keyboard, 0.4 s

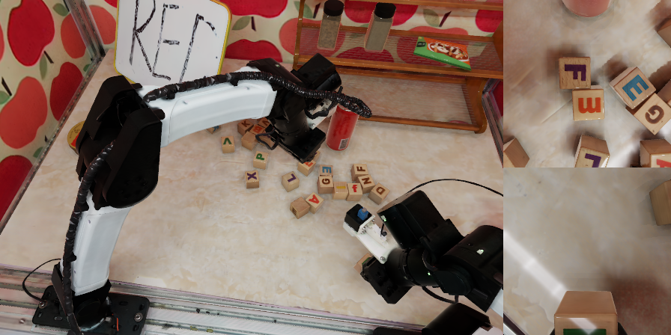R 213 626 213, -21 94 27, 78 0 62, 30. L 101 591 455, 27 94 22, 69 -3 -72, 39. Camera 695, 0 82 57, 100 0 0

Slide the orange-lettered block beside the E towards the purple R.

R> x11 L> d3 f10 x1
